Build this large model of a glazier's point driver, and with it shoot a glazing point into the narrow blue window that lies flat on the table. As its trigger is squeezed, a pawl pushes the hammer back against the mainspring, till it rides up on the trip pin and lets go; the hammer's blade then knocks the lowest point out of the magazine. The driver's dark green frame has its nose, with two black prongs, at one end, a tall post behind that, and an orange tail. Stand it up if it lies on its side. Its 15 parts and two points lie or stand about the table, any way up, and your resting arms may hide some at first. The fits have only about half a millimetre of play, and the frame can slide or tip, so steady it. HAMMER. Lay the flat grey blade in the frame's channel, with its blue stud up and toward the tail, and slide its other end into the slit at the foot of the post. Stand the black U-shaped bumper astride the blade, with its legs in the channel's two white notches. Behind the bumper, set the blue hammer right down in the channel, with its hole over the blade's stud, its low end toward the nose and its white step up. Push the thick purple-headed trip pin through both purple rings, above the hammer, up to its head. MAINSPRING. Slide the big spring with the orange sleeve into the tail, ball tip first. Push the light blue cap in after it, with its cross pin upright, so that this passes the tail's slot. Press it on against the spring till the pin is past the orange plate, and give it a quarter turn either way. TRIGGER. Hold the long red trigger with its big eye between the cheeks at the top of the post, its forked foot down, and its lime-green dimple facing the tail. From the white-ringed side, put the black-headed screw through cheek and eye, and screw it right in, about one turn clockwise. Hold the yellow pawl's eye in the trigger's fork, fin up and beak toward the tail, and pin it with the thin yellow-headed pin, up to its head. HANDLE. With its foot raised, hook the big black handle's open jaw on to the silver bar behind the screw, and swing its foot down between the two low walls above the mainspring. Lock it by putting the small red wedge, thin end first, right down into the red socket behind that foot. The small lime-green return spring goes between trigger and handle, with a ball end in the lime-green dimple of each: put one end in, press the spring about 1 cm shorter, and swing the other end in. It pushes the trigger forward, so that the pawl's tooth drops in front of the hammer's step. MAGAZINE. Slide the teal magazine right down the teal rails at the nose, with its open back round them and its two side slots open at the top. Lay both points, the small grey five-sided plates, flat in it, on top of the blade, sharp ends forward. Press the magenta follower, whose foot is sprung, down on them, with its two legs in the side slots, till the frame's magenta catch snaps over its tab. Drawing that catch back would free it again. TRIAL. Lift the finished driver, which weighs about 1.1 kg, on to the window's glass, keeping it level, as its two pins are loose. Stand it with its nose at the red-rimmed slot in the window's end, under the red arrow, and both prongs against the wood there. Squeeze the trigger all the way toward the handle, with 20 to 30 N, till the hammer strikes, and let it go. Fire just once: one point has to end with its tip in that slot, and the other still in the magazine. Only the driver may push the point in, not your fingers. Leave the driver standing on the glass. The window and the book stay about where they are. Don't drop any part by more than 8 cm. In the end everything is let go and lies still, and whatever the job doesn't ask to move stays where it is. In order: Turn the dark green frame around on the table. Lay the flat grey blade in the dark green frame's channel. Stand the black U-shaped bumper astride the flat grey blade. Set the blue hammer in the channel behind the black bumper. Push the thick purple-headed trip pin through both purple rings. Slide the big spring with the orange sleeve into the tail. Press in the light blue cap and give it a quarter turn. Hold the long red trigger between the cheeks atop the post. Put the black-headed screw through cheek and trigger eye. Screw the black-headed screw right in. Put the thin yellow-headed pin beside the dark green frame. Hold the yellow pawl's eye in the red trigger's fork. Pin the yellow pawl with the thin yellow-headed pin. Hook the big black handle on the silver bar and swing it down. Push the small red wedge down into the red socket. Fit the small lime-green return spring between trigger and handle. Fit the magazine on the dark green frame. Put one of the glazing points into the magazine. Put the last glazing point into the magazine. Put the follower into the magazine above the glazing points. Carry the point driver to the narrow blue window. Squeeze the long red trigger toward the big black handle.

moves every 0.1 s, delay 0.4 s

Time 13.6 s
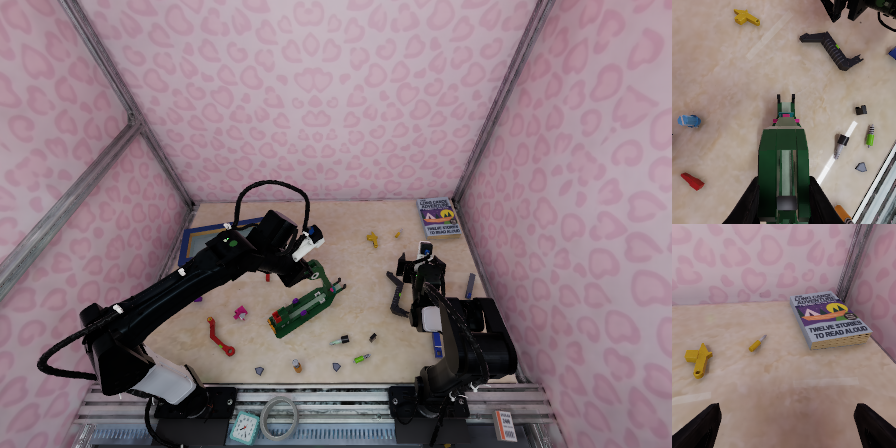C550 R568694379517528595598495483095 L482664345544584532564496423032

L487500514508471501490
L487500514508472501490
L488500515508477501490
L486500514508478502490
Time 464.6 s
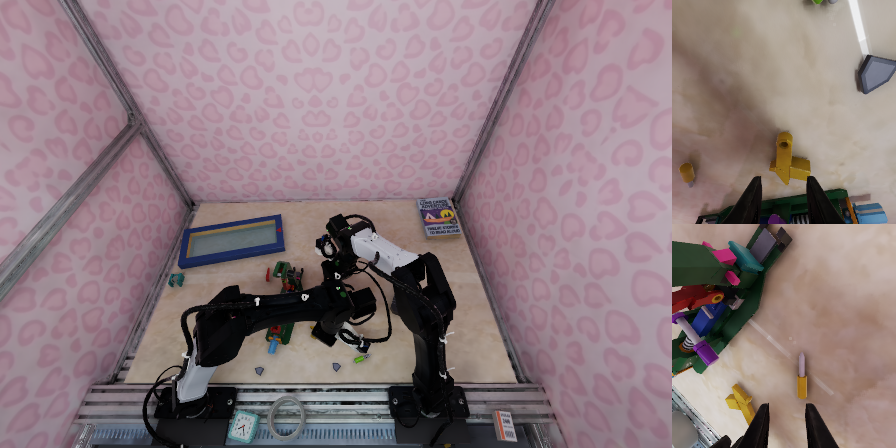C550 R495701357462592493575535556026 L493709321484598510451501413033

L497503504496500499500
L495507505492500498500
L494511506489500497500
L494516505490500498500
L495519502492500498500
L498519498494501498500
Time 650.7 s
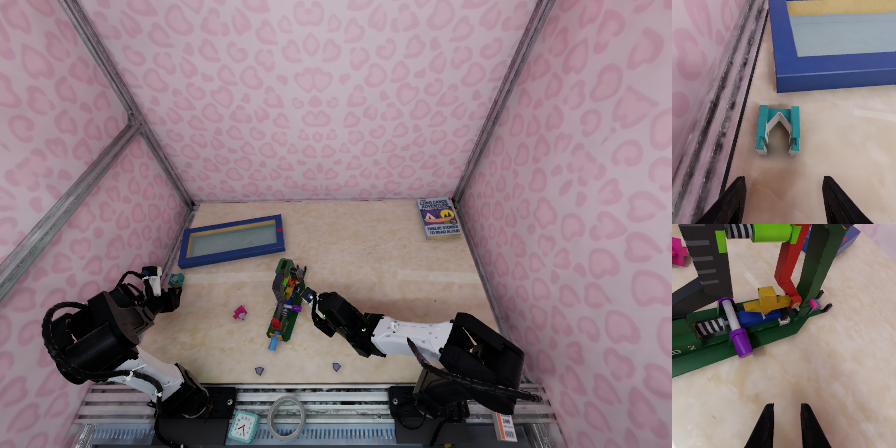C550 R488700339451562562560472575019 L364713357494562578599496511056

R501504499 L495493506504501504500
R500502500 L496494505503501503500
L497495503502501502500
L498497502
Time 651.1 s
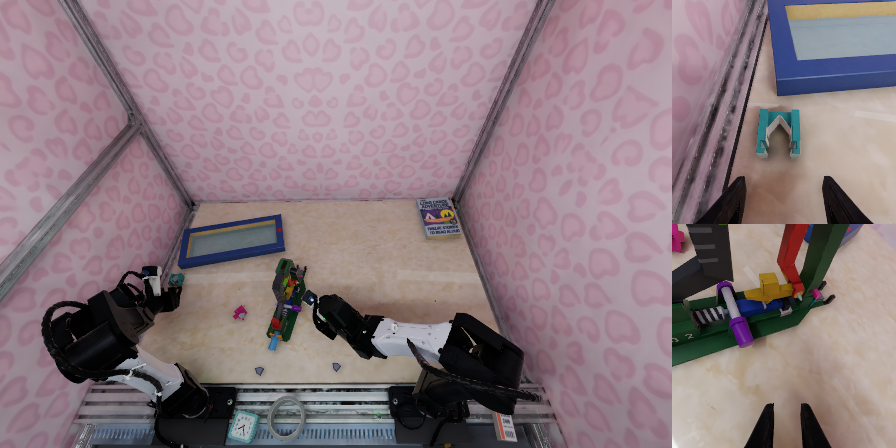C550 R489702338453564561559471575019 L363712358493560580600498510056

L498498501
hold
hold
hold
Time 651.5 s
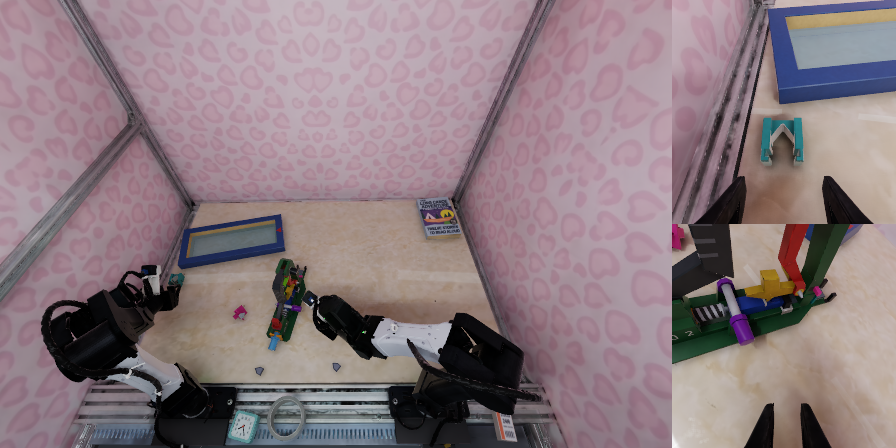C550 R489702338453564561559471575019 L362711359493558581600500509056

hold
hold
hold
hold
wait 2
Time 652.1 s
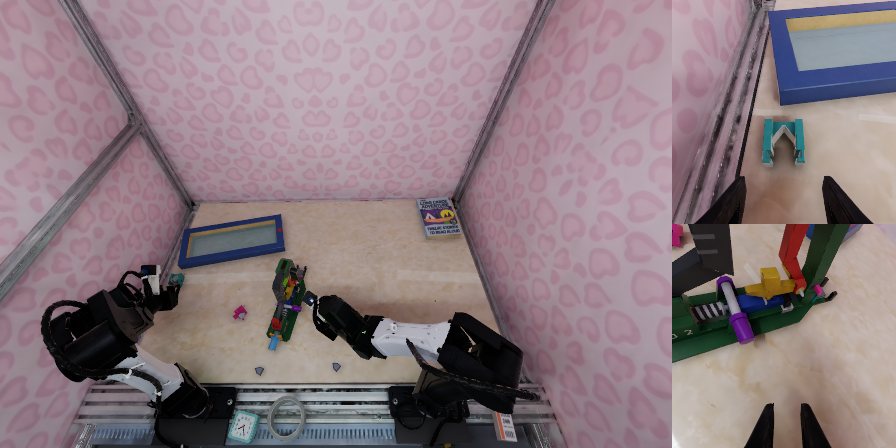C550 R489703338454564561559471575019 L362711359493558581600501508056

L502505505
L502508511
L502508510
L500505512
L498501513502499501500
L497501515
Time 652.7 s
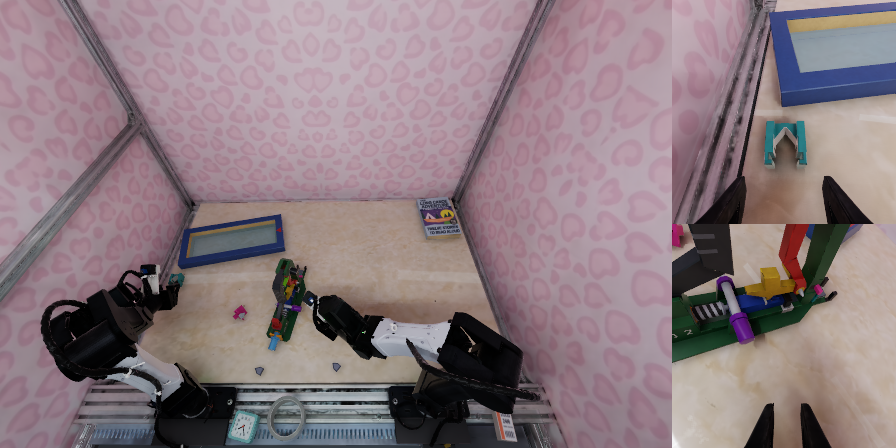C550 R489703338454565561559471575019 L362712360493558581600500508056

L498500511
L498500510
L498500510
L498502511
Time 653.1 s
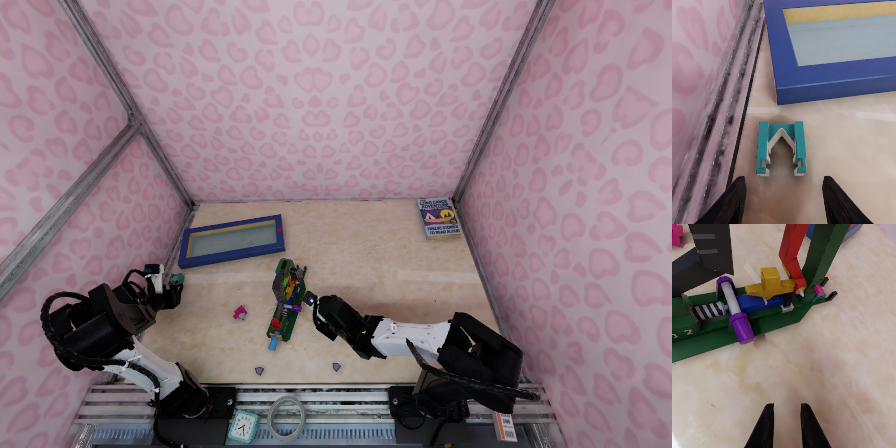C550 R489703338454565561559471575019 L362715362495559581600499507056

L498502512
L498501509
L498499507
L499497505
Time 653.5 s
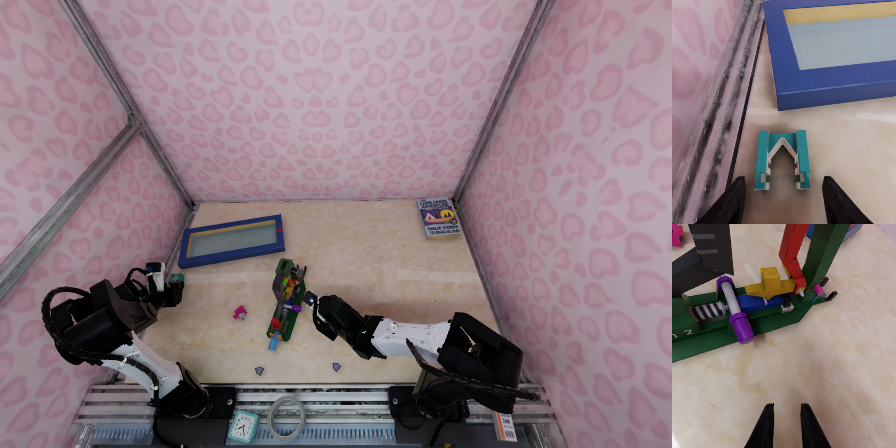C550 R489703338454565561559471575019 L362716364495559581600499507056

L499497505
L500497504
L499498503
L499499502
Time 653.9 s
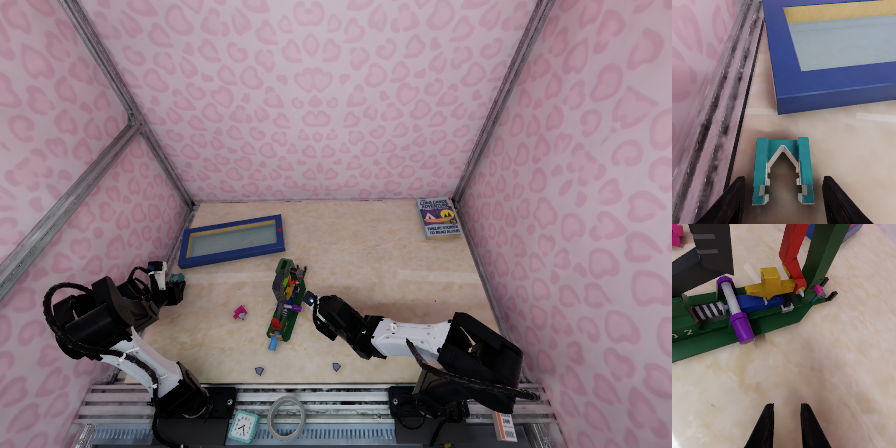C550 R489703338454565561559471576019 L362717366495559581600499507056

hold
hold
hold
hold
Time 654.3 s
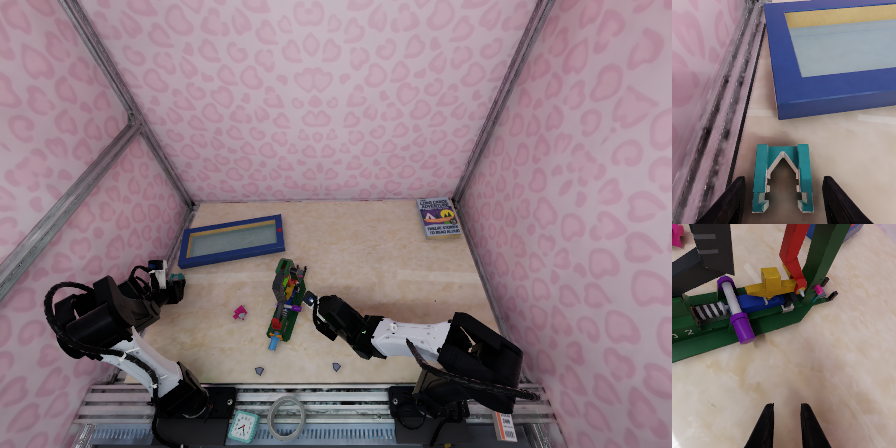C550 R489703338453565561559472576019 L361716367493558581600500508056

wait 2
L501501499500501500460
L501501499500501500460
L501500499500501500463
L501500499500501500466
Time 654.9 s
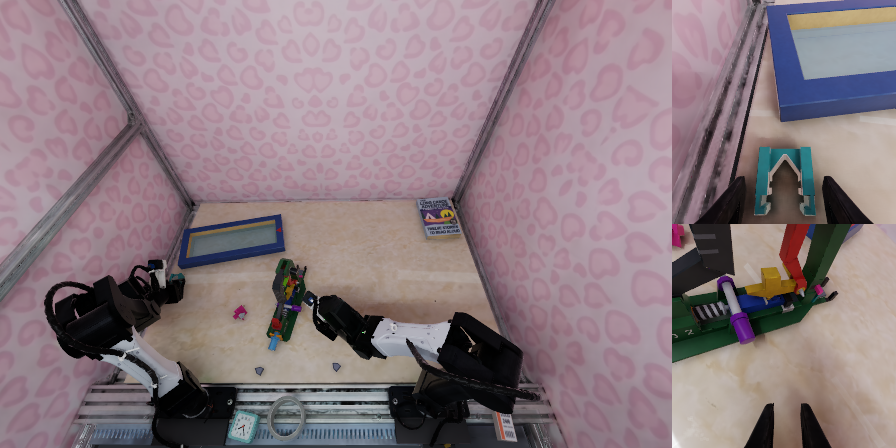C550 R489703338453565561559472576019 L361716367493558581600500509056

L501500499500501500466
L501500499500501500466
hold
hold
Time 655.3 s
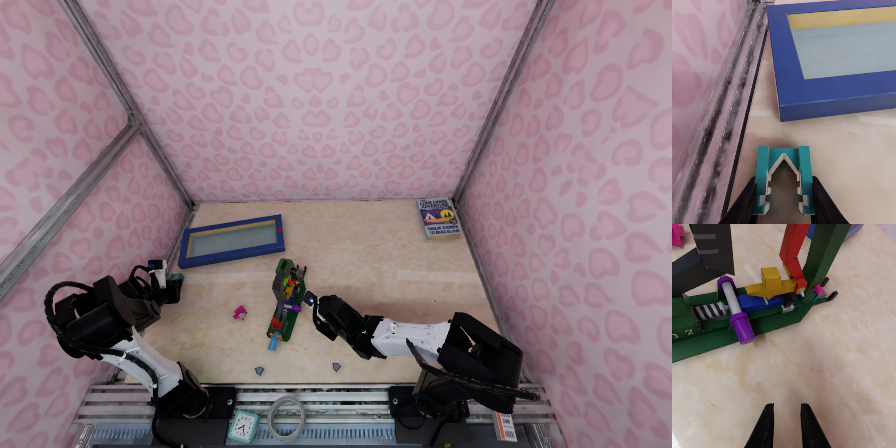C550 R489703338453565561559472576019 L361716367493558581600500509036

hold
hold
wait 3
R506498508502499501500 L500494499
R513495515505498502500 L500488499
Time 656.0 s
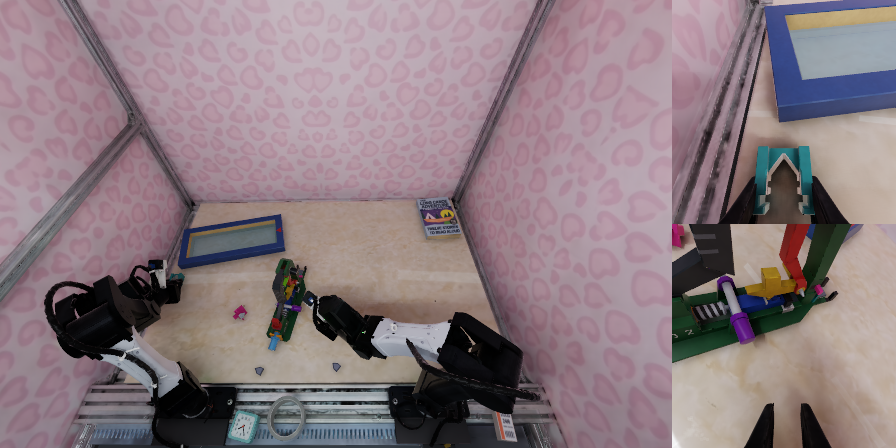C550 R489703338453565561559472576019 L362716367494557582600500508036

R521491524508495504510 L502480500
R527488528511493505510 L502473502500500499490
R524483527513490506505 L501470503
R520479527515487507509 L503474505500499499490
R518478526516486508509 L509481505498499497490
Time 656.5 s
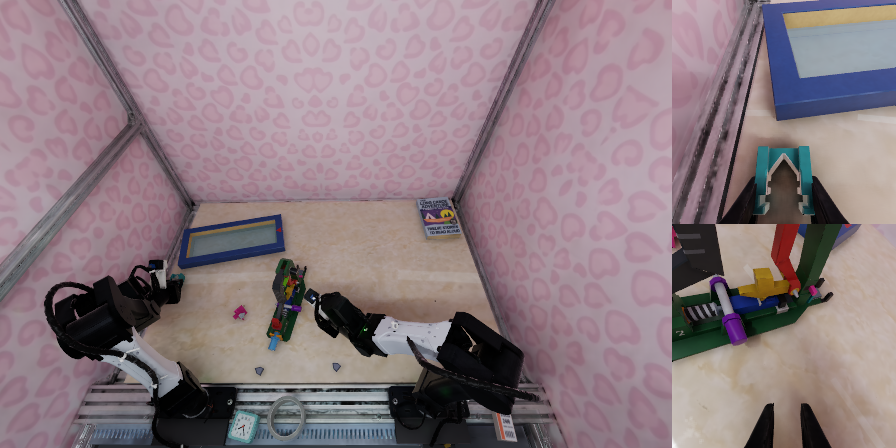C550 R493703342454563562559471575024 L362716366495559581600499507036

R518478525517485508505 L513486506496499495490
R517478525517484508510 L518485508494499493490
R516480524517483507510 L522482509493497492490
R515483522516483506506 L525481509493497491490
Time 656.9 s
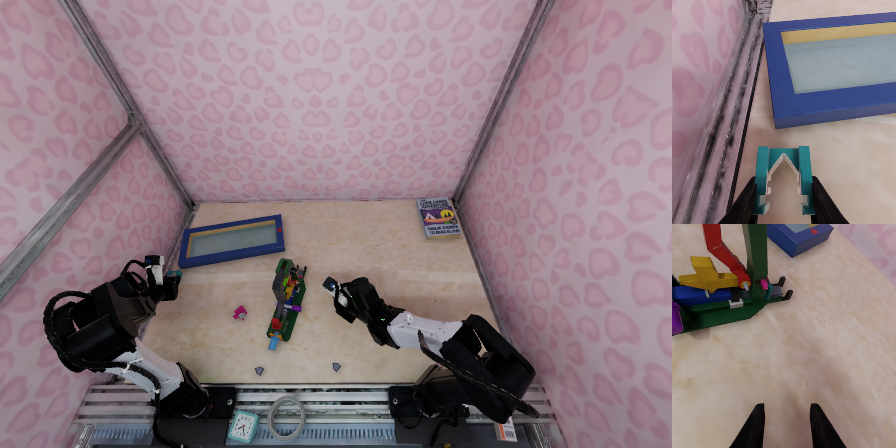C550 R504700353449555566559466574037 L364709367496559581600498506036

R509483520516482507510 L529481509491496489490
R503481520516481508509 L532483509489496487490
R499479522516481508505 L534483509487495487490
R496480521516481509500 L536482508487495486490
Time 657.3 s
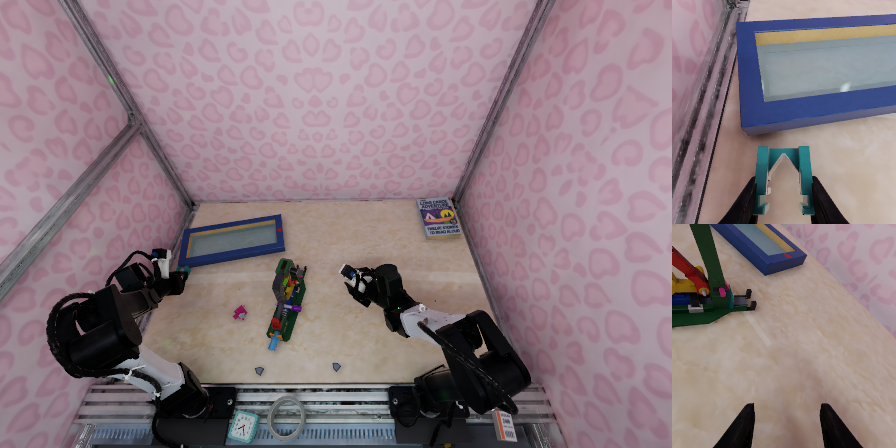C550 R514697364441544568555461574047 L373706370503564577600492503036

R494483519515481509500 L536482506486495486490
R493487516514481508500 L535482505486495486490
R494488511512484507500 L536482505486495486490
R494488507510486506500 L537483505485495486490
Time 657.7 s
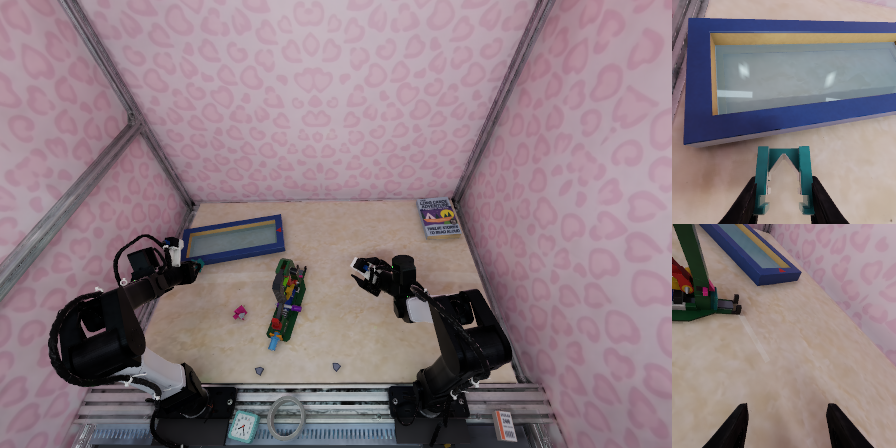C550 R517695372430533563549458576056 L385702374513570570598480502036

R495490504509488505500 L538487505485495486490
R496493501506492503500 L538490505483495486490
R498495498504494502500 L539492504483495485490
R499496496502496501500 L539491503483496485490
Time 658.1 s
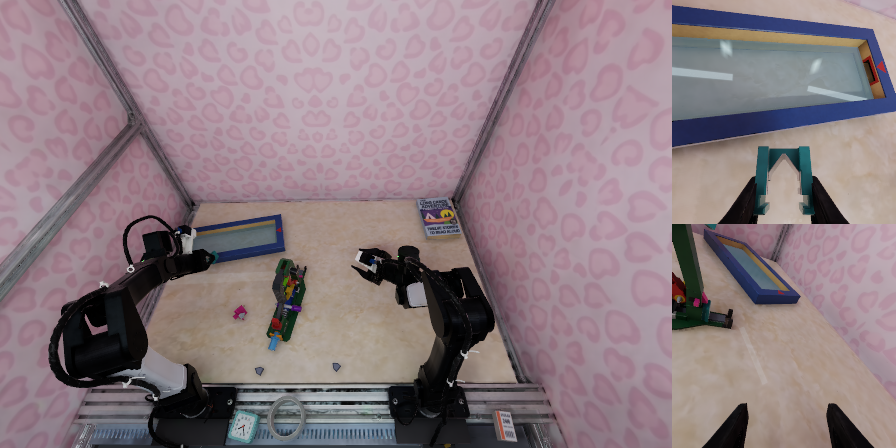C550 R516694378420522556542454578056 L398695378523575562594467504036

R500497497502497501500 L540488504483496485490
R500498498 L541487504483497485490
L541487504483497485490
L542488503483497484490
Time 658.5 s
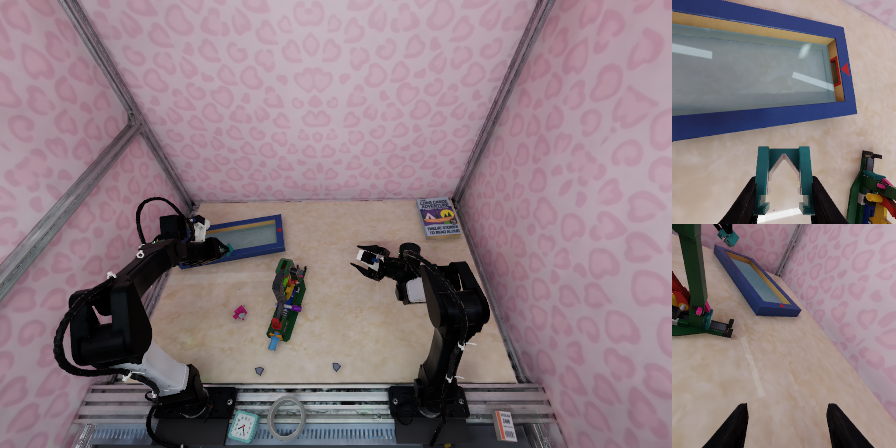C550 R515693379416517552539452579056 L411690382533579552590457509036

L543488502483497484490
L543487502483498484490
R500502500 L543486502483498484490
L543485503482498484490
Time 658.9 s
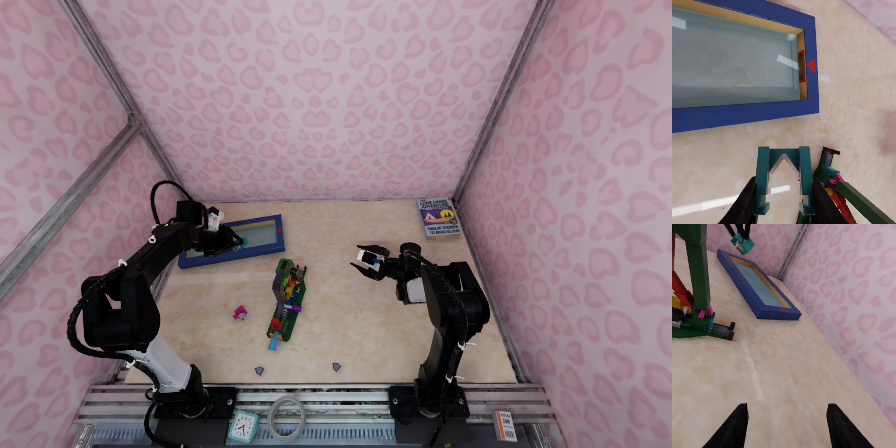C550 R515692379415516551538451578056 L424686386544579543583446514036

L543486503482498485490
L544486502482499485490
L544486501482499485490
L543485500482499485490
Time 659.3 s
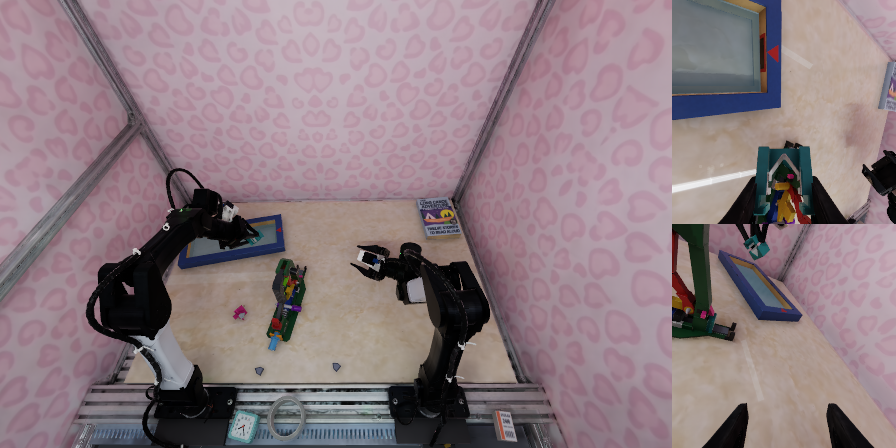C550 R515692379415516550537451579056 L437681389555576533575437520036

L544486500481499485490
L545487499480499485490
L542489498480499486490
L542498492479499487490
